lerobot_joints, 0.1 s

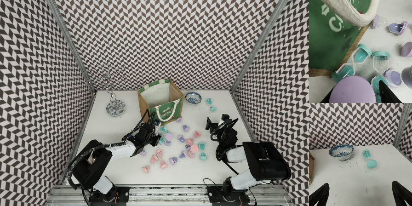R joints 0 89 14 67 3 2, 377 -308 122, 99 -4 -15, -5 -100 -3, 92. L joints -39 88 36 13 -1 -1, 313 60 63, 61 -46 -64, -60 -80 0, 59. Camera -112 62 883, 63 1 -77, 0 -100 -1
{"right_j1.pos": 0.0, "right_j2.pos": 89.1, "right_j3.pos": 14.0, "right_j4.pos": 67.3, "right_j5.pos": 3.0, "right_j6.pos": 2.1, "right_grip.pos": 100, "left_j1.pos": -38.7, "left_j2.pos": 88.3, "left_j3.pos": 36.1, "left_j4.pos": 13.4, "left_j5.pos": -1.5, "left_j6.pos": -0.6, "left_grip.pos": 64}

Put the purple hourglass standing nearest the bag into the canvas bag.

{"right_j1.pos": 0.0, "right_j2.pos": 89.1, "right_j3.pos": 14.0, "right_j4.pos": 67.3, "right_j5.pos": 3.0, "right_j6.pos": 2.1, "right_grip.pos": 100, "left_j1.pos": -39.6, "left_j2.pos": 89.5, "left_j3.pos": 34.6, "left_j4.pos": 17.7, "left_j5.pos": -7.0, "left_j6.pos": -5.0, "left_grip.pos": 63}
